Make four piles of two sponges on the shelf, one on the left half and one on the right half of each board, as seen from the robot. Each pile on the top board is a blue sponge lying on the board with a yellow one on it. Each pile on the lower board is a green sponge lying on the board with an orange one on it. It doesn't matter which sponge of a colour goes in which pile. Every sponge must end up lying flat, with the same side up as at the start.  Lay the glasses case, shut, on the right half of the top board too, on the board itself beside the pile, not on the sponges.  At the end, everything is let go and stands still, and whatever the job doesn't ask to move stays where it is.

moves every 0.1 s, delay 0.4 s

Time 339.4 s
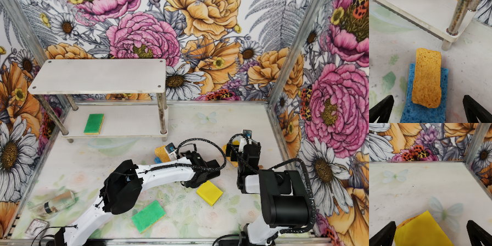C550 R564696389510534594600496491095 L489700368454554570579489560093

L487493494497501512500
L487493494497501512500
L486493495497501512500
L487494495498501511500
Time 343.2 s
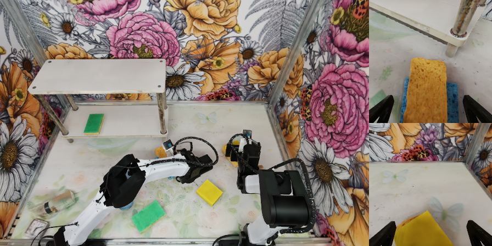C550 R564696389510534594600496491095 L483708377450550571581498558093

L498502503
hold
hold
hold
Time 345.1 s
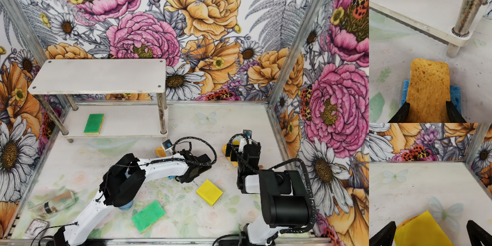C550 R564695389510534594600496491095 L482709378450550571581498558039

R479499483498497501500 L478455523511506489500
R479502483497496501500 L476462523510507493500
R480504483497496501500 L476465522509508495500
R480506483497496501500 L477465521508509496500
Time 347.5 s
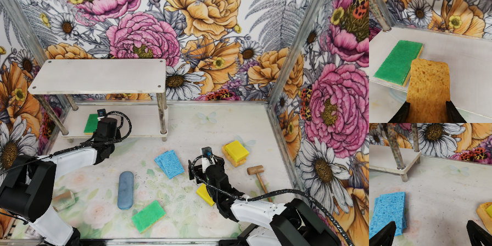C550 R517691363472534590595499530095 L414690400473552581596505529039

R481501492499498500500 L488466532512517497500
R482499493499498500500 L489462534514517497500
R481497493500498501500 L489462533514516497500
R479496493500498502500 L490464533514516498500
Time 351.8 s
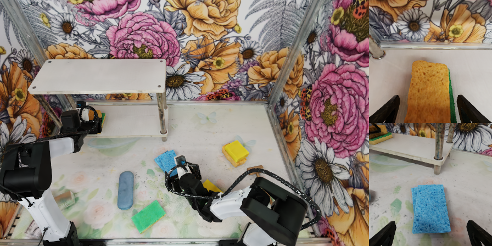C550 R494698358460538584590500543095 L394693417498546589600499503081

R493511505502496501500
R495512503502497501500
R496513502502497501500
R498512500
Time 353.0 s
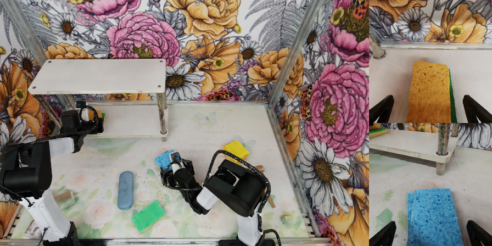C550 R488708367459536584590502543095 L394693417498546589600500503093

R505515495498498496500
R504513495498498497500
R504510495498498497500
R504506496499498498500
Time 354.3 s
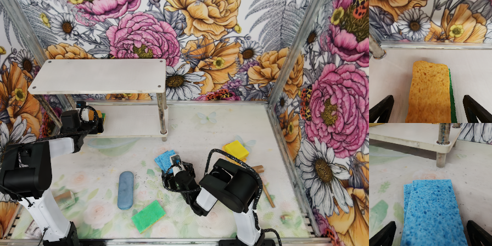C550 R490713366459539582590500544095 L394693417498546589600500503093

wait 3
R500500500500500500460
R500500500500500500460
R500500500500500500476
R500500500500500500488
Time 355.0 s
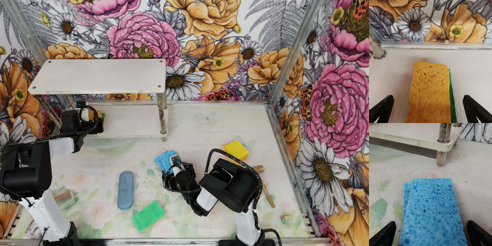C550 R490714366459539582589500545095 L394693417498546589600500503093

R500500500500500500488
R500500500500500500488
R499487500501500501490 L500487496501500500500
R499474501502500502490 L500474493503500501500
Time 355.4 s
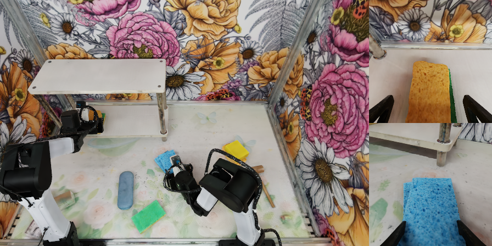C550 R490714366459539582589500545066 L394693417498546589600500503093

R498461501503501503490 L500465487503500501500
R498450501503501503490 L501466483503500501500
R498450500503503502490 L501482478
R498452499502504500490 L501498474496499500500
R497459499501504499490 L500511475494499499500
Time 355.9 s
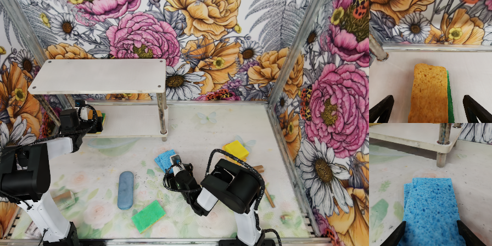C550 R489709366458538583589501545066 L394685415497543590600500503093

R499459499501505499490 L499513475493499499500
R500457499501507499490 L499512475494498499500
R500454499501507499490 L499510475495498499500
R499450499502507500490 L498508475495498500500
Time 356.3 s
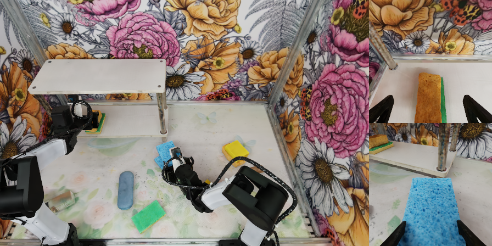C550 R488693366457532585590502544066 L395676409497540592600500503093

R501450499502508501490 L498507475495498499500
R502452498501508500490 L498507475495498499500
R502451498501508500490 L497506474495498499500
R502448499502508500490 L497506474494497499500
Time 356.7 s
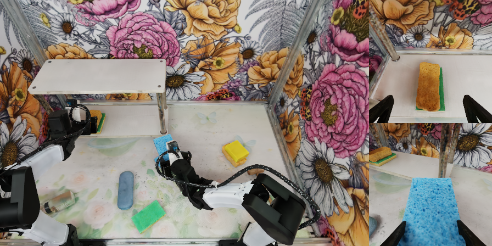C550 R486680366460530587591501541066 L395675402496542591600500504093

R502448498502509500490 L497505475493497499500
R501448498502509499490 L498505474492497499500
R501448499502509499490 L498506473492497499500
R501449500502509498490 L498508473491497498500
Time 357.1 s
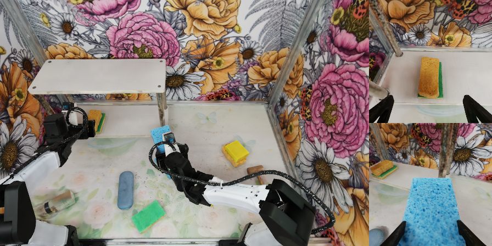C550 R484667366465527589593500537065 L395672395495543590600501505093

R502451501502509498490 L498509473491497498500
R502454502501508498490 L499510475490498498500
R502458503501508497490 L498509475490497498500
R501460507501507497490 L498508475491497499500
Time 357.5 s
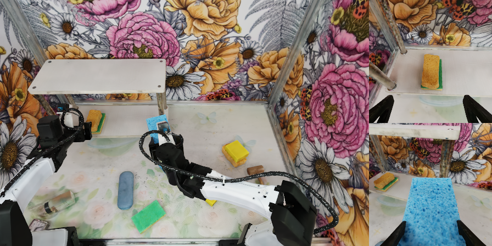C550 R481651366469523592595499532065 L395667387493544590600501507093

R500460510501507497490 L498504475491497499500
R501463512500506497490 L498501478492497499500
R501467519500505496490 L498501479492497498500
R502471524499504496490 L498498480493498498500
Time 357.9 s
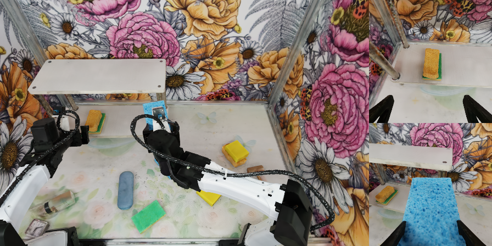C550 R479635368474520595597500526065 L396665380492548587600500509093

R503477532498504496490 L498496481494498499500
R501481534497502496490 L497496482494498499500
R498486533496500497490 L498496484494498499500
R497489533496499497490 L498498484494497499500
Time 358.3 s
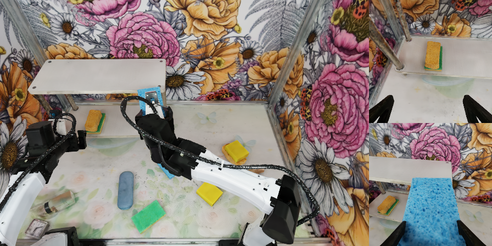C550 R475624373478518596597500523065 L396663373491552585599500511093

R497491532496498497490 L498498484494497499500
R497493531496498497490 L498498485495498499500
R497496527496498498490 L498498486495498499500
R497497524496498498490 L498498487495498499500
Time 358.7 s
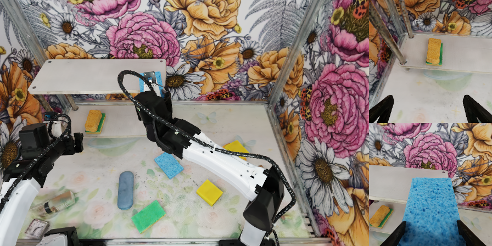C550 R474618386481520596598500519065 L396660367490554583599500512093

R498499522496498498490 L498498488495498499500
R499500521496498499490 L498498489495498499500
R500502519496499499490 L497500491495498499500
R500504518497499499490 L497502492495498499500
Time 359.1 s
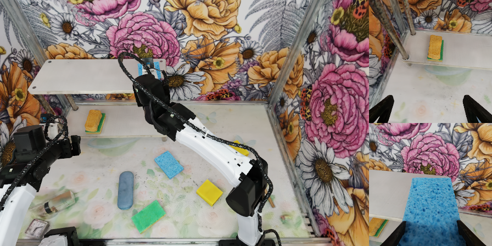C550 R472617397481522596598500520065 L396658362489556582599500513093

R499504518 L497506495494498498500
R499505520500499501490 L497509498493498498500
R499506518 L497510502494498498500
R500507515 L496511505495498499500
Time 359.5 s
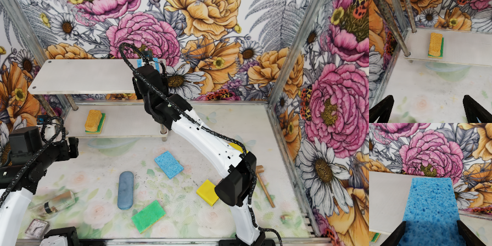C550 R470618404480524595598500521065 L396656358488558581599500514093

R500501511 L496510506495499499500
R500501508501500501490 L497510505496499499500
R500504508 L497509505496499499500
R500506508 L498509505497499499500
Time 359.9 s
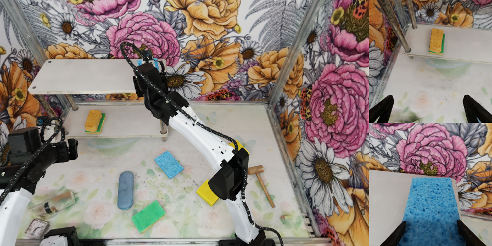C550 R469623410480526594598499521065 L396657357488561579599500515093

R501503507 L498509505497499499500
R502501506500500500490 L498510506497499499500
R503502506 L498512506497499499500
R502505507 L497513506497499499500
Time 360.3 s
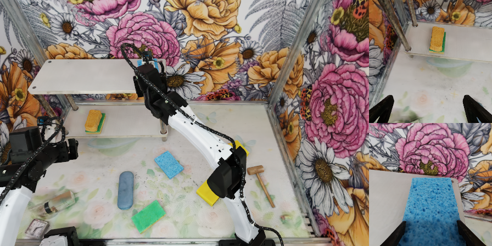C550 R468625412479526594598500521065 L395658357488562578599500515093

R502502505 L497513506497499500500
R502499504 L498512506497499500500
R502499503 L498512506497499500500
R502499502 L498511506
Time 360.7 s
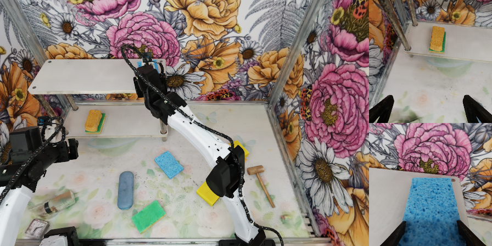C550 R468627414479527594598499522065 L395658358488562578599500515093

R503498502 L498511506497500499500
R503498502 L499509505
R503498502 L499505503
R502498501
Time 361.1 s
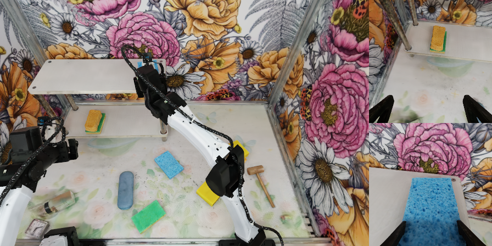C550 R468628414479527594598499522065 L395659358488562577599500516093

hold
hold
hold
hold
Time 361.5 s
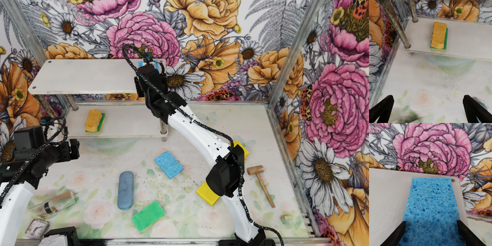C550 R469628415480527594598499521065 L394661359487564576599500517093

R500499499500500500529
R500499499500500500529
R500499499500500500521
hold
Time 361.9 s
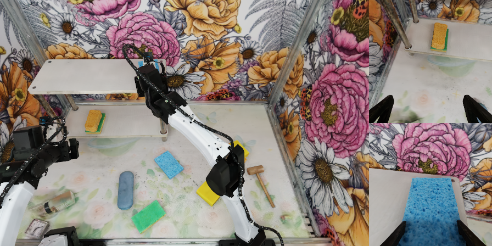C550 R469628415480527594598499521065 L394661359487564576599500517093

hold
hold
R503488493501500501500 L503498499502500501500
R507477486502500502500 L506495498503500501500
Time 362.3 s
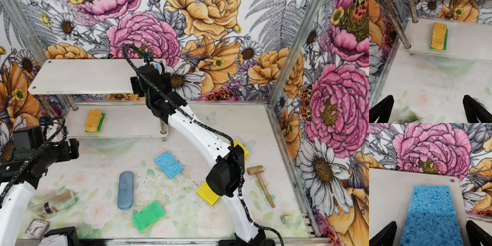C550 R469628415480527594598499521093 L395661359488564576599499516093

R511468478502500502500 L510496499504499501500
R517458471503501503500 L512497499504499500500
R525455464502501503500 L516506501502497500500
R529458460501502503500 L518513503500495499500
R534470461498503502500 L523516503500493499500
R537482464496504501500 L523517503500491499500
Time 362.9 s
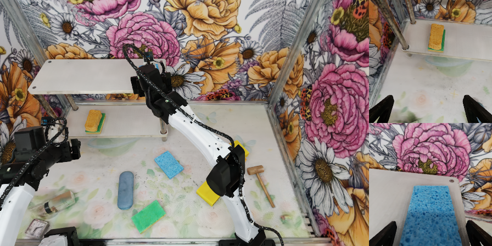C550 R470625413479526594598500521093 L398661359490562577599500513093

R539496468494504500500 L523516502501489500500
R540503471494505500500 L521514501502488500500
R542506473494505500500 L520513501503487500500
R542506475495505501500 L519513501503486500500
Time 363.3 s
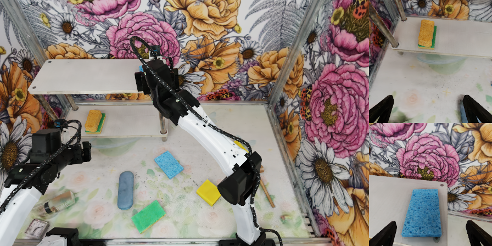C550 R478614403479525595598502521093 L408666359492564576599499512093

R545506477495506501500 L519513501503486500500
R544508477495506501500 L519513500503486500500
R541510477495506501500 L519513499503486501500
R540513477495505501500 L519512499504487501500
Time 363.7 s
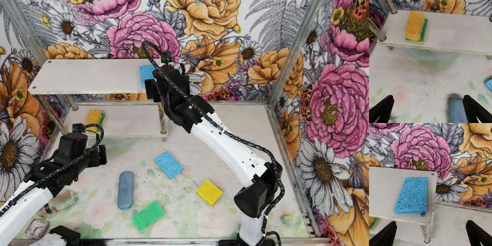C550 R488617395482531593598501519093 L419671360489565575599499515093

R540514478495505501500 L520511500504487501500
R540514478495505501500 L520507501505487500500
R539514478495505501500 L521505502505488500500
R538515478494505501500 L522502503506488500500
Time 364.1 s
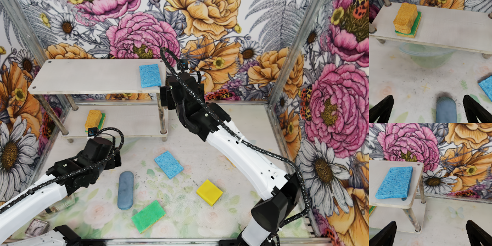C550 R498621390486534593599501514093 L428677360485566574598500520093

R538517478494505501500 L522501503506489500500
R538518479494504501500 L522503502506489501500
R537520478494504501500 L522504500505489502500
R537519478494504501500 L522505499505489503500
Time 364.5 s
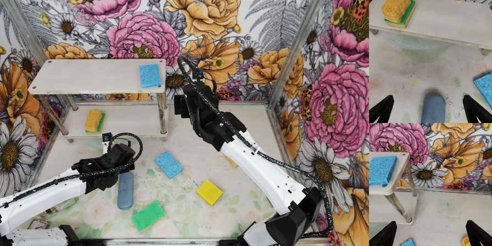C550 R512626384492539592600501509093 L439683360481566573597500526093

R535519478493504501500 L521505498504489504500
R535520478493504501500 L519505498504489504500
R535521478493503500500 L519506498504490505500
R534523477493503500500 L518506497504491505500
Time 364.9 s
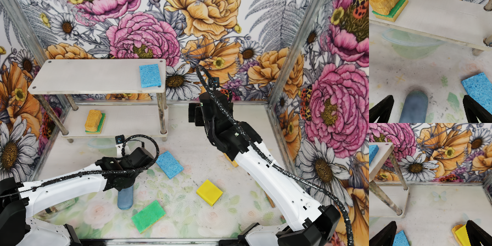C550 R524631379496542590600501504093 L450687361478565573595497531093

R534523478493503500500 L518507497503492506500
R533523478493502500500 L517508497503493507500
R532524478492502499500 L518508497503493507500
R531524478492502499500 L517509497503494507500
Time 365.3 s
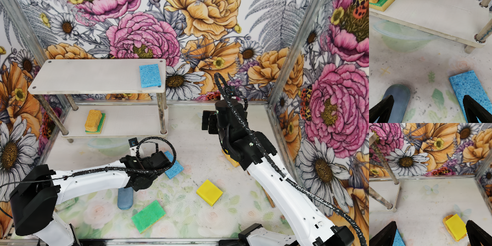C550 R535636374501546589600502498093 L461692361474564572593496537093

R530524478492501499500 L517508496503493508500
R531525479492501499500 L517507497503493508500
R529525479492501499500 L518506496504491509500
R527524479492500499500 L516506495504490510500
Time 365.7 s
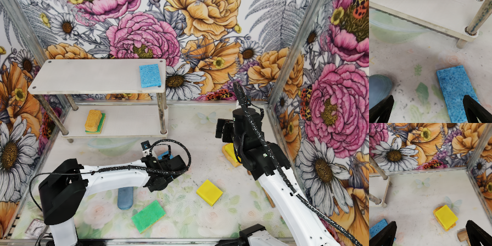C550 R547641369505550586600502493093 L471697362472565571591494542093

R522523481492499499500 L511505494503489511500
R520521483493499499500 L506504493503489512500
R514521487493498500500 L499501493502489512500
R512522491493498500500 L496500493502490513500
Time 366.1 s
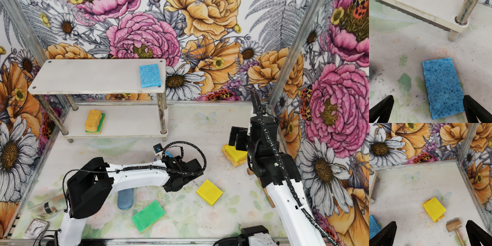C550 R559647364510554583599501487093 L483701363468564570587492548093

R509522494493498500500 L492500493502492513500
R506521497493497500500 L489500493501494514500
R504519498494498501500 L486499493500496514500
R501514499495498501500 L486496493500497513500
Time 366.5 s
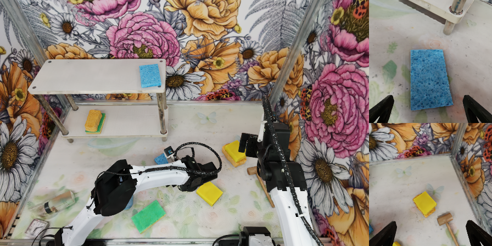C550 R566652361513558581599500484093 L491705363461564566582490557093

R500513499496498501500 L485497494500499513500
R500512500497498500500 L485498495500499512500
R501514500 L486501496500500512500
R502514501 L486502497500499512500
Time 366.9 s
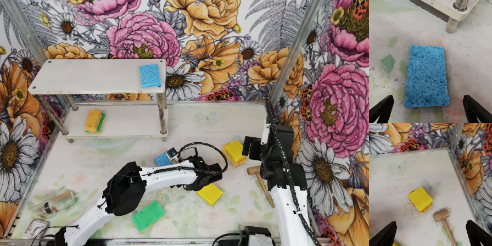C550 R569656360513562578599499484093 L492707364456563564578491562093

R502512502498500501500 L487503498500499512500
R502508502 L487500498500500512500
R500505501 L486498496500500512500
R500504500 L486495495500501512500
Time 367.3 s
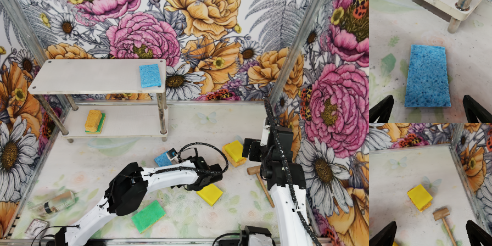C550 R569659360512563576599499486093 L492708363455563564577491563093

R499504499 L486495495500501512500
R499504499 L486495496500501512500
R499504499 L486495496500501512500
R500503499 L486495496500501511500
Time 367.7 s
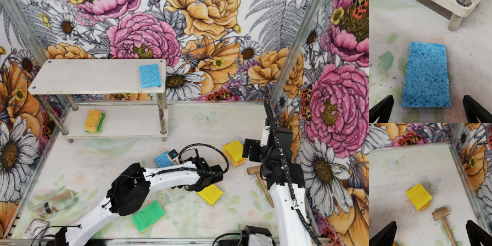C550 R570660361512564576599499485093 L492710364455563563577491564093

R500502499 L488495497500501509500
L490495497499500507500
L492496497499500505500
L495498497499500504500
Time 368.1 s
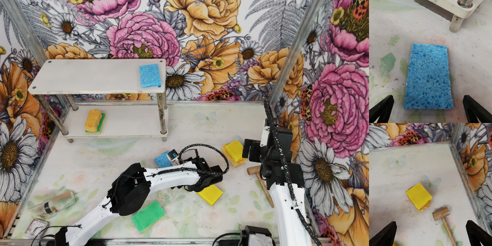C550 R570661361512564576599499485093 L491710364452561564577494564093

L498499499
hold
hold
L502501500
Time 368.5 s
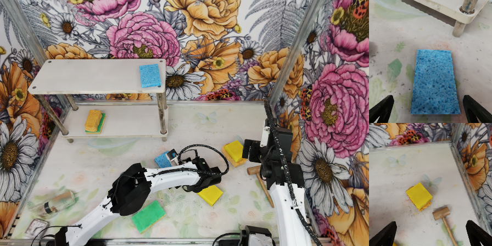C550 R570661361511564576599499486093 L488708363449558564577498563093

L502501500
L502501500
hold
hold
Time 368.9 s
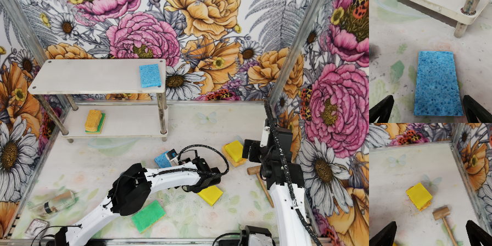C550 R570661361511564576599499486093 L488708363448557564577500563093

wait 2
L501492507501500496500
L501483514502500494500
L499479523503501493500
L497475530504501492500
L495482531504501494500
L494491528503501496500
L496503518
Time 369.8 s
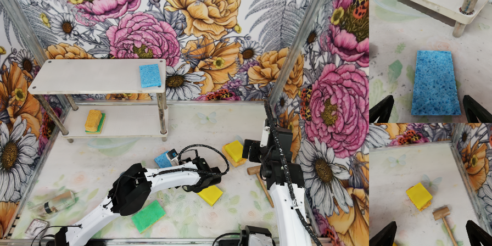C550 R570661361511564576599499486093 L489708364449558564578499563093

L497510511501502500500
L499506507
L498507506
L496511505500501501500
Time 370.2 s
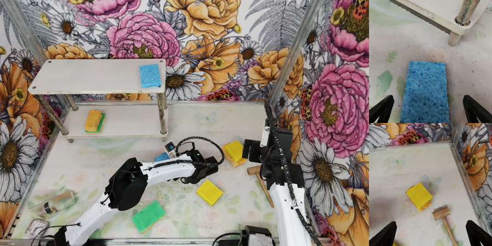C550 R570661361511564576599499486093 L487708372451559564577495564093

L495512505
L495511505
L495512504500500502500
L493514503499500503500
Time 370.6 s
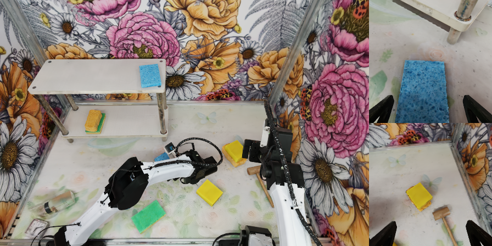C550 R570661361511564576599499486093 L487711372452559565578495563093

L494511504
L494510504
L494510503
L493511503499500502500
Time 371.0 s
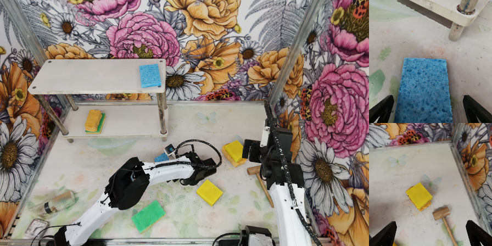C550 R570661361511564576599499486093 L487714372451559565578496562093

L494509504
L495506504
L495505504
L495503504
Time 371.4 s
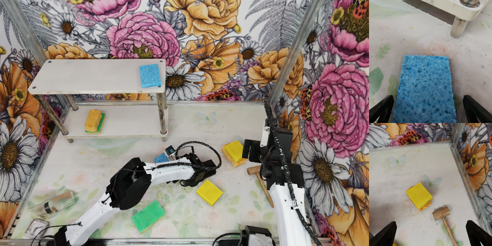C550 R570661361511564576599499486093 L486716372451559564578497562093

L495503504
L496503503
L497501502
hold
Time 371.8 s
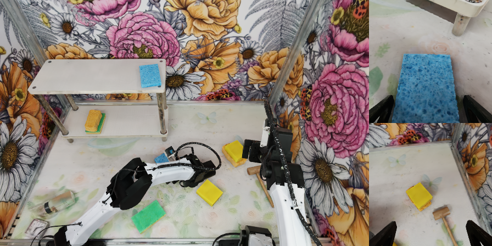C550 R570661361511564576599499486093 L486717372451559564578497562093

hold
hold
hold
hold
